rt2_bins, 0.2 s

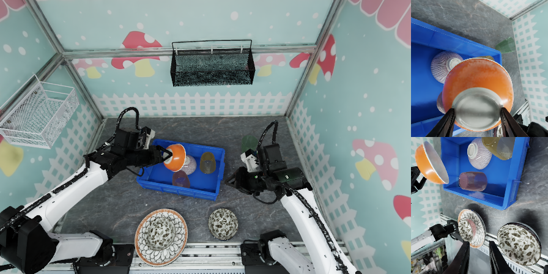R 185 -161 237, 28 66 -70, -5 -72 -69, 24. L 314 90 219, 45 -63 -63, -16 -75 64, 52. Camera -129 -76 880, 63 0 -77, -1 -100 -1

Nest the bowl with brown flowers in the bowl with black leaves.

0 114 124 119 111 127 132 190 128 136 127 146 124 128 155
